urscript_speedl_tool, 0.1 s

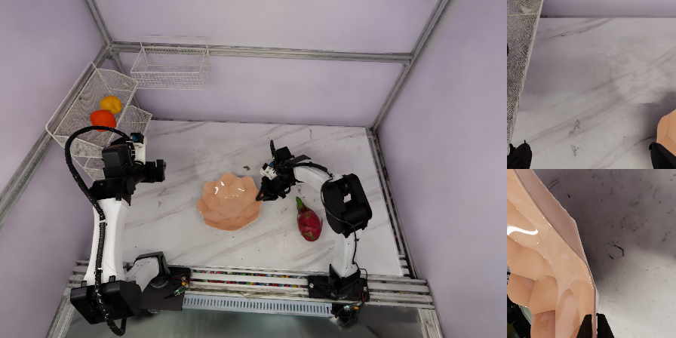R 28 903 475, -65 75 -14, 74 66 8, 4. L -336 713 496, 5 66 75, 100 0 -6, 88. Camera 975, 1 83 56, 100 -1 0

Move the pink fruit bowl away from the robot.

speedl(in_tool([0.150, 0.112, -0.125, 0.01, 0.31, 0.24]), a=5) # right
rq_move(255) # right
speedl(in_tool([0.000, 0.000, 0.000, 0.00, 0.00, 0.00]), a=5) # left
rq_move(8) # left
